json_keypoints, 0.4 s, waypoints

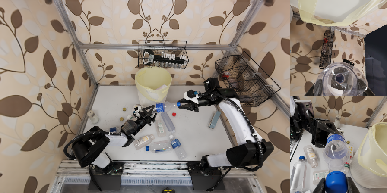R 269 -130 330, 11 90 -43, 98 -2 19, 29. L 277 11 265, 65 -71 25, 7 39 92, 49. Camera -126 65 883, 63 0 -77, 1 -100 0
{"right": {"points": [256.7, -237.8, 382.0, 245.4, -129.8, 325.5, 293.3, -131.0, 334.6]}, "left": {"points": [198.7, 96.7, 234.5, 279.6, 24.6, 296.5, 274.5, -2.5, 233.1]}}

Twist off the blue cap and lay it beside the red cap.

{"right": {"points": [292.4, -255.0, 360.2, 286.6, -160.1, 285.0, 320.1, -165.9, 282.8]}, "left": {"points": [223.1, 87.2, 276.2, 306.6, 15.2, 330.0, 312.1, 3.0, 281.4]}}
